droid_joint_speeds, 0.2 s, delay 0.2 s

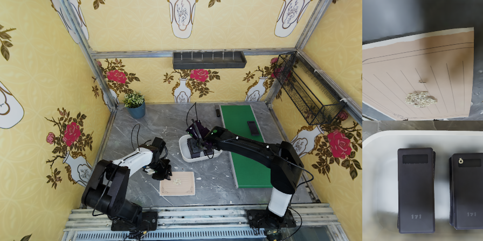R joints 49 107 85 -45 16 34, 323 -3 137, 47 10 -88, 21 -98 0, 61. L joints -20 87 44 -45 25 -96, 192 154 48, -12 -40 -91, 96 -28 -1, 19. Camera -119 85 871, 64 0 -77, -2 -100 -2

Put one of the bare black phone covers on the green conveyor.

[0.03, 0.03, 0.05, -0.03, 0.01, 0.03, 0.34, 0.00, 0.00, 0.00, 0.00, 0.00, 0.00, 0.78]
